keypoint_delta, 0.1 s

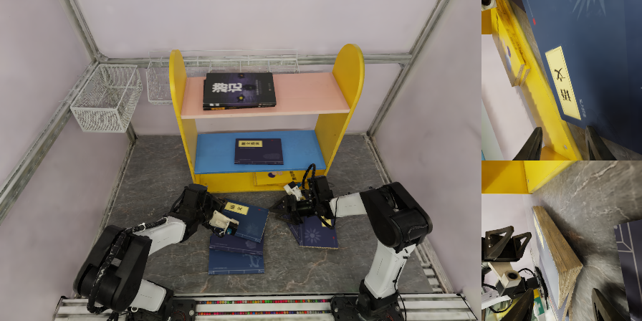R 126 828 441, -90 44 5, 44 90 -4, 58. L -69 806 453, 48 65 58, -42 76 -50, 43. Camera 872, 0 77 64, 100 0 0

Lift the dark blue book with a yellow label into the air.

R501502499501504500498495500 L500500500501498500497505496
